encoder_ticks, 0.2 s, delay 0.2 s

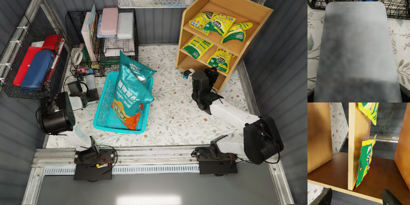R joints 25 70 36 10 56 -70, 347 -291 202, 81 -52 -26, 23 -12 97, 66. L joints 16 95 33 15 3 6, 368 393 13, 67 11 -73, 16 -99 0, 89. Camera -186 -5 936, 46 1 -89, -2 -100 -2
2332,2843,2453,2158,2688,1250,66,2226,3133,2424,2222,2087,2112,89

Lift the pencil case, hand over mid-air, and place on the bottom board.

2333,2834,2449,2161,2680,1242,66,2230,3123,2423,2212,2098,2107,70
